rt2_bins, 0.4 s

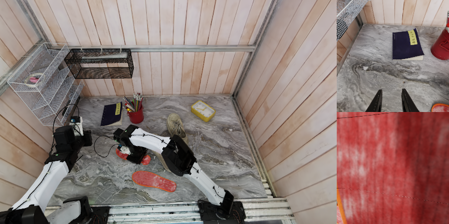R 248 81 14, -5 -7 -100, 90 -44 -2, 27. L 341 342 159, 85 6 -52, 7 -100 0, 30. Camera -134 -55 869, 64 -3 -76, -3 -100 0

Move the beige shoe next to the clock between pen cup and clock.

0 129 128 144 136 124 124 40 128 128 128 128 128 128 173
